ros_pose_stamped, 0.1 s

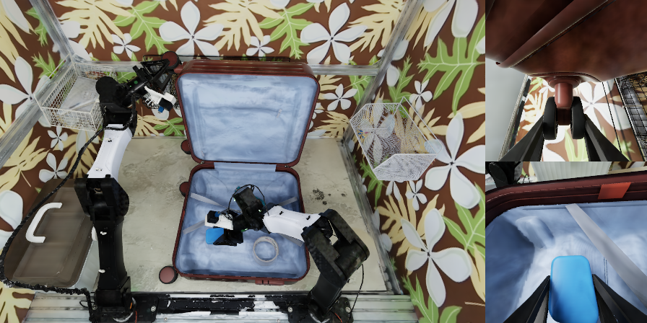R 214 28 73, -13 77 -62, 99 9 -9, 52. L 592 177 482, 52 -79 32, 52 0 -85, 46. Camera -110 -55 899, 62 0 -79, 0 -100 1
right_pose: {position: {x: 0.2137, y: 0.0277, z: 0.0728}, orientation: {x: -0.620, y: -0.653, z: -0.263, w: 0.346}}
right_gripper: {position: 0.0524}
left_pose: {position: {x: 0.5918, y: 0.1765, z: 0.4824}, orientation: {x: -0.037, y: 0.582, z: -0.707, w: 0.401}}
left_gripper: {position: 0.0462}

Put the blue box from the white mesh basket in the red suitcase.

right_pose: {position: {x: 0.2013, y: 0.0314, z: 0.0516}, orientation: {x: -0.612, y: -0.658, z: -0.240, w: 0.366}}
right_gripper: {position: 0.0458}
left_pose: {position: {x: 0.5916, y: 0.1765, z: 0.4825}, orientation: {x: -0.037, y: 0.582, z: -0.707, w: 0.401}}
left_gripper: {position: 0.0386}
